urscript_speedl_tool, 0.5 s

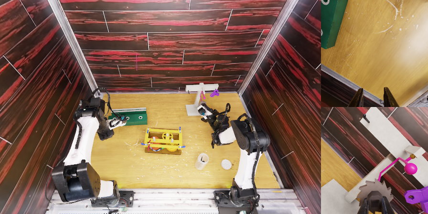R 270 742 611, -30 -3 95, 69 -69 20, 18. L -276 702 391, -1 98 19, 51 16 -84, 23. Camera 885, -1 77 63, 100 1 0

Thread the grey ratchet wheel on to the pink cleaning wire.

speedl(in_tool([0.005, -0.002, -0.028, -0.04, 0.02, -0.01]), a=5) # right
rq_move(255) # right
speedl(in_tool([0.000, 0.000, 0.000, 0.00, 0.00, 0.00]), a=5) # left
rq_move(191) # left
